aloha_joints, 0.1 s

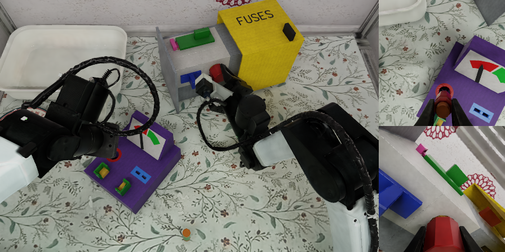R joints 26 129 56 72 8 -45, 503 -75 108, 94 33 1, 22 -66 72, 38. L joints -25 79 61 -45 -9 -16, 304 185 143, 47 -6 -88, -14 -99 -1, 20. Camera 15 5 708, 49 -1 -87, -1 -100 0
[-0.442, 1.387, 1.059, -0.794, -0.157, -0.284, 0.22, 0.458, 2.259, 0.979, 1.252, 0.137, -0.791, 0.40]

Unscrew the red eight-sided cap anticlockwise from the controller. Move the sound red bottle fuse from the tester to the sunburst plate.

[-0.386, 1.467, 1.229, -1.019, -0.158, -0.147, 0.00, 0.461, 2.252, 0.969, 1.243, 0.164, -1.134, 0.00]
